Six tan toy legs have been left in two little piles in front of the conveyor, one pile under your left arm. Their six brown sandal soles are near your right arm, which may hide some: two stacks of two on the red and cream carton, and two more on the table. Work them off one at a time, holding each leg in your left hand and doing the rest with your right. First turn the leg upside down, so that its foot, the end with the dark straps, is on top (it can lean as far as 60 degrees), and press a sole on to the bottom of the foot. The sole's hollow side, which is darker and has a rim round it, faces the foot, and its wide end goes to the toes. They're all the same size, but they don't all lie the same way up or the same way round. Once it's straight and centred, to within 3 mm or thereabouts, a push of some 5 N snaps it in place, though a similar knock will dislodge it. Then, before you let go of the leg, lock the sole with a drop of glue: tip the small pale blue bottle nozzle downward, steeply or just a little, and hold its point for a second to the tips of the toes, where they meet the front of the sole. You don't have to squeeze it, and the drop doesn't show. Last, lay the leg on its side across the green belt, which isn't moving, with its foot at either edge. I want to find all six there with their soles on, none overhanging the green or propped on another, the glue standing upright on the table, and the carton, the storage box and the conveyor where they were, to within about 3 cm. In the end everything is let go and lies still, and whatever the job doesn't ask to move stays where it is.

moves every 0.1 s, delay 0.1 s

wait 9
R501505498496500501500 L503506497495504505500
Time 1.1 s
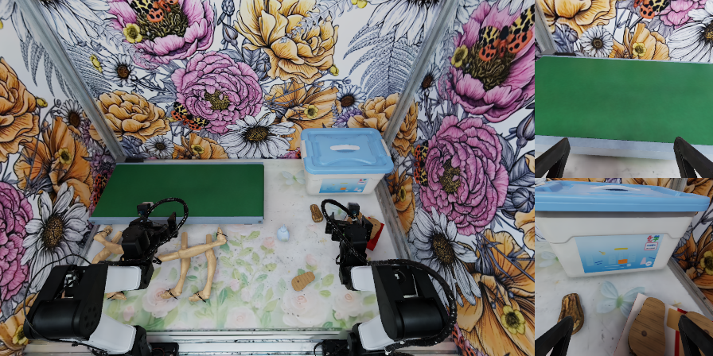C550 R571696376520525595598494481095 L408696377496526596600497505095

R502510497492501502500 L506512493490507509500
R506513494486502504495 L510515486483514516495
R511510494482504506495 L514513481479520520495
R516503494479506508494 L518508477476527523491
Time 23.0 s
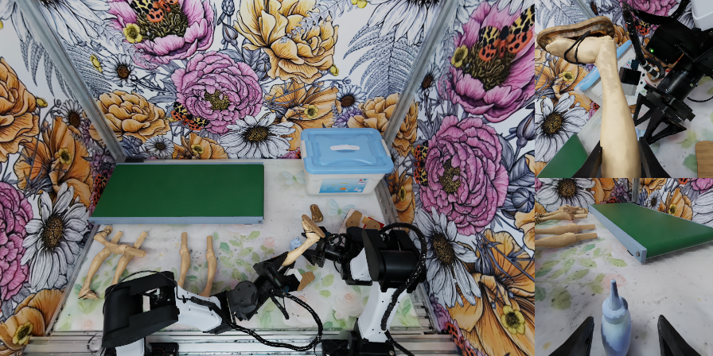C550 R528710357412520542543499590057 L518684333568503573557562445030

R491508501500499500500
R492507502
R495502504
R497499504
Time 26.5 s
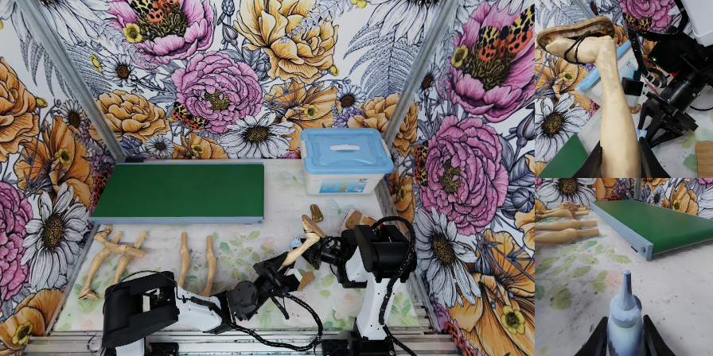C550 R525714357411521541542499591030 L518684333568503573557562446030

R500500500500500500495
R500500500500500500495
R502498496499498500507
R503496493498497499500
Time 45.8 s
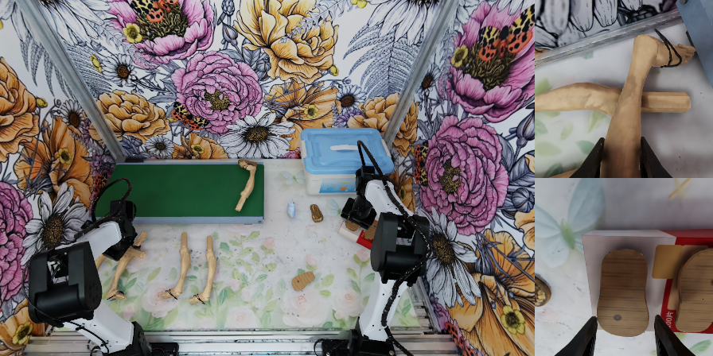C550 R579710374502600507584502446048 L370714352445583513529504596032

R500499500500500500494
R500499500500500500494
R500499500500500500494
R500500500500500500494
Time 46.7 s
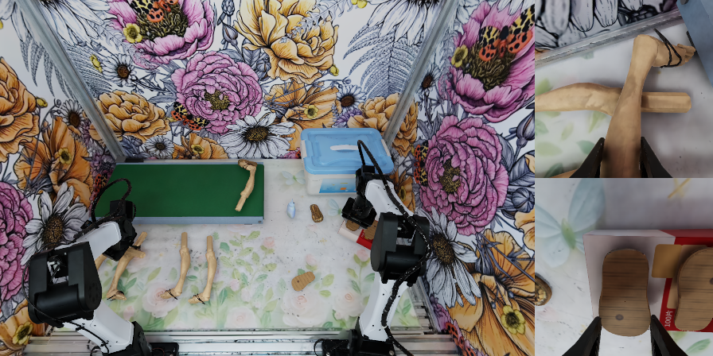C550 R579709374502600507584502446043 L370714351445583513529504596032

R485473494501496506500 L508473494500504497490
R469458490505491512500 L523464503506512493490
R456445487509486517500 L536458514512518489490
R440434480513481522500 L557458522518529485490
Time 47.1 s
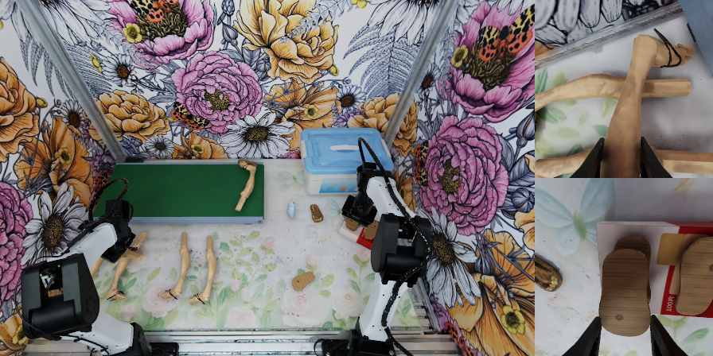C550 R575704373496600507586507449043 L373708348450585515534503594032

R431429476515478525500 L574462527521537482490
R427430472515477527500 L586466527524544481490
R426434470513476528500 L591469527525548481490
R426435470513476528500 L593467529528550483490
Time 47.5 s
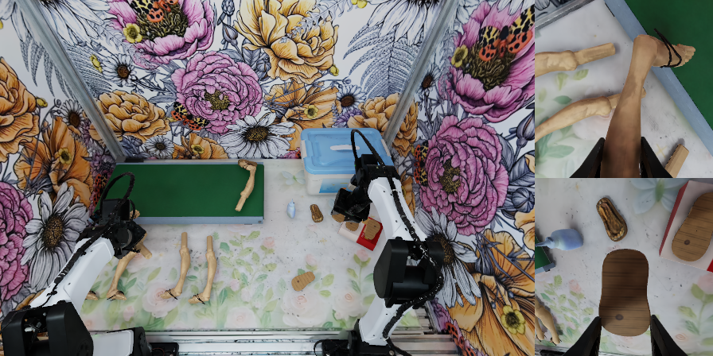C550 R557684367472594517590532469043 L394696352476586545562478575032

R426434471513475528500 L594462532532551484490
R428434473515476527500 L594458531535552486490
R431434476516477527500 L594455530538552486490
R441448480514481522500 L593454528540553487490
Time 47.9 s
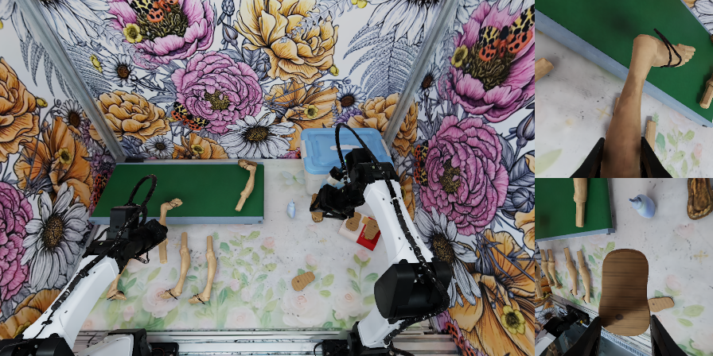C550 R536666360446582518583555495043 L420691357516574566583454531032

R450460483511485518500 L593452525542553488490
R465477487507489512500 L592455521543553488490
R476487491505493509500 L591459515544553488490
R486490494504497506500 L589464510544552488490
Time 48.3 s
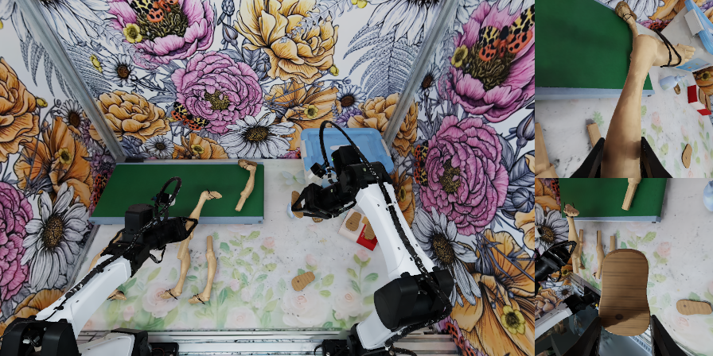C550 R522658355433573514575566510043 L445686363557550565578443476032

R491491496504498505500 L587466505545552487490
R493492496504498505500 L585469502544551486490
R494492496504498505500 L583468501544551485490
R494492496504498504500 L576467504542546485490
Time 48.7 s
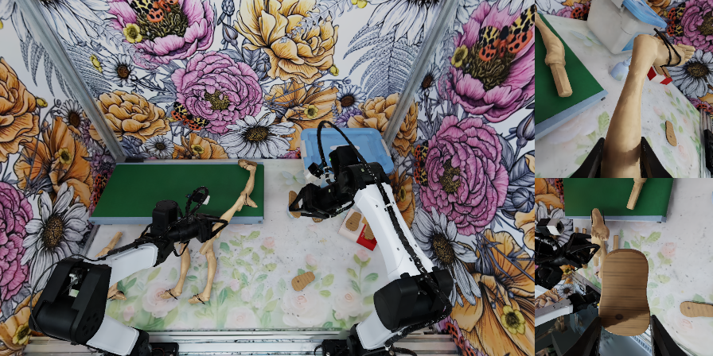C550 R521658355432572514574567511043 L473689366589527536545448427032

R494492496504498504500 L568472503539541485490
R495492496503499504500 L551479500530531488490
R496495498502499503500 L537486498522523491490
R498499500 L521486495516515493490
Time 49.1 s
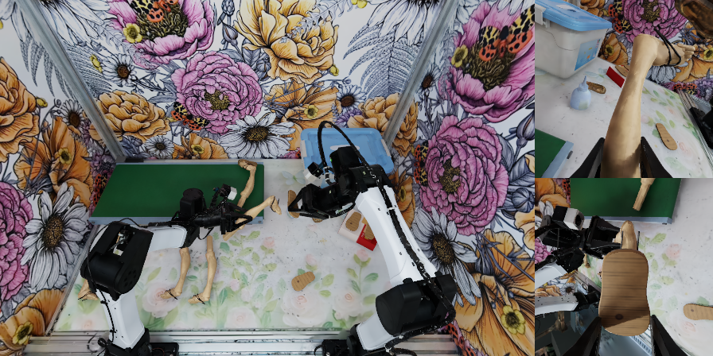C550 R520656353430570515571569514043 L490687369599512510514465407032

L512486496512510494490
L508487495510507495490
L507489497509506496490
L507491497508505497490
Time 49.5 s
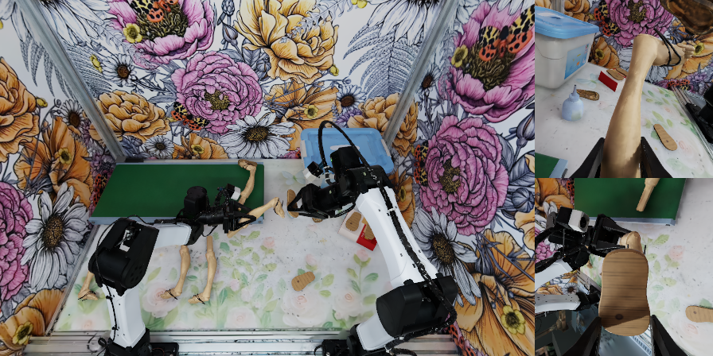C550 R519655353429569515571569515043 L492686368599510507509469405032

L507491498507505497490
L506493498506504497490
L505495498504503498490
L502497499503501499490
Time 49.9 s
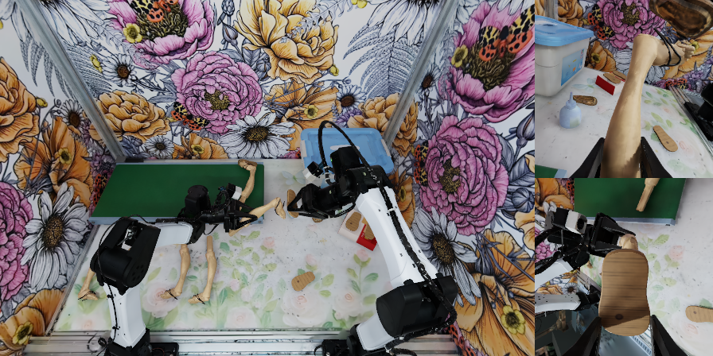C550 R519655353429569515571569515043 L493684368600508504505473404032

L501498500
hold
hold
hold
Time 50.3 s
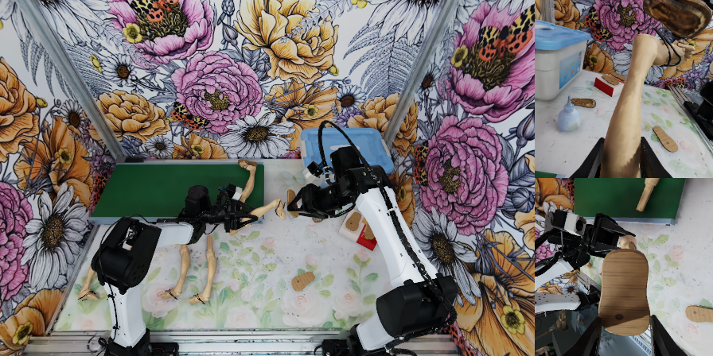C550 R519655353429569515571569515043 L494683368600507503504476403032

hold
R499501502501500500500
R498502504
R496504505503500500500
R495505506504500500500
R493508505504500499500
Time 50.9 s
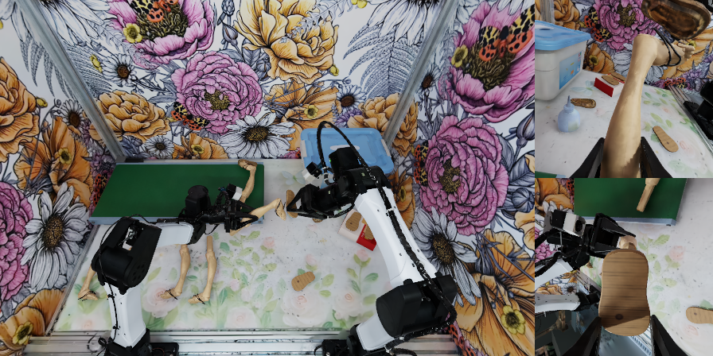C550 R518658354429569515570569515043 L494683368600507503504476403032

R493506505504501499500
R493505505504501499500
R494505505504502499500
R494503503504501500500
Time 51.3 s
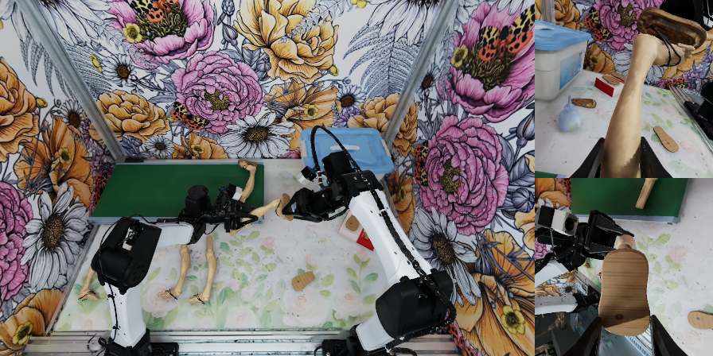C550 R516661354429569514570569515043 L494683368600507503504476403032

R494503501504501499500
R495501499503500499500
R494501498
R493504496500498499500 L503492498502502498490
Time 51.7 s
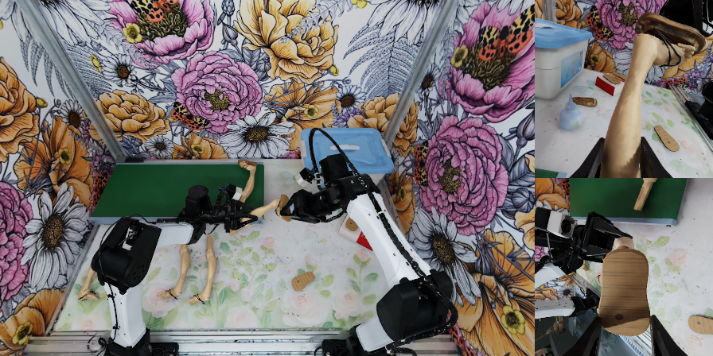C550 R515663355430569516571569515043 L493684368600507503505475403032

R492507494498497499500 L506485495504503497490
R491512491495496499500 L510476492507505495490
R489516489493495499500 L513467490511506494490
R487520486491495499500 L515460487513508492490
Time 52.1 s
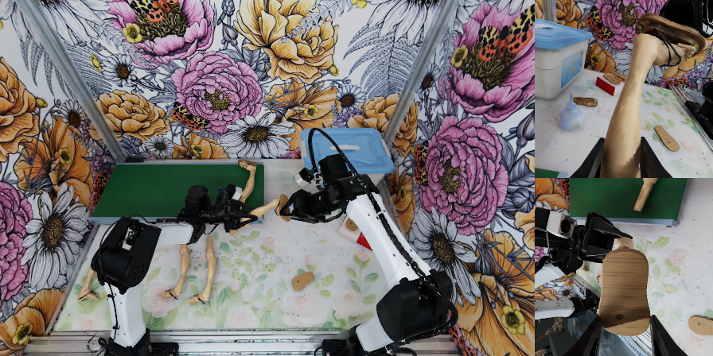C550 R514663354430569516571569515043 L493684368600507503505476403032

R488523486490494499500 L517455485515508492490
R487524485489494499500 L517453484515509491490
R487525484489494499500 L518450483516509491490
R487525484489494499500 L518450483516509491490
R487525485489494499500 L518451484516509491490
R487525485489494498500 L518451484516509491490
